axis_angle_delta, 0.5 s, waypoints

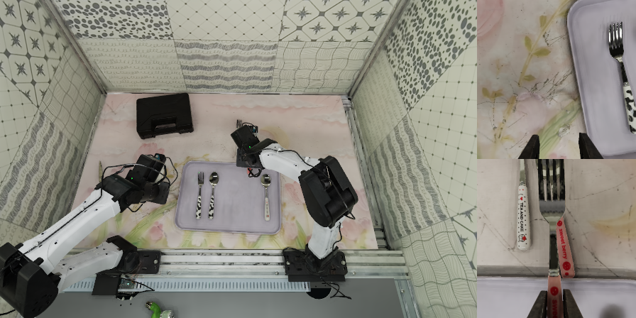R 361 -94 63, 44 3 -90, -4 -100 -5, 13. L 217 210 109, 40 -9 -91, -22 -98 0, 34. Camera -113 -36 929, 48 -2 -88, 0 -100 2

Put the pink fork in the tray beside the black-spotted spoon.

right position: -12.7 6.6 0.0; rotation: 0.00 -0.59 0.81 0.9; gripper: 0.0
left position: 0.0 0.0 0.0; gripper: 3.3
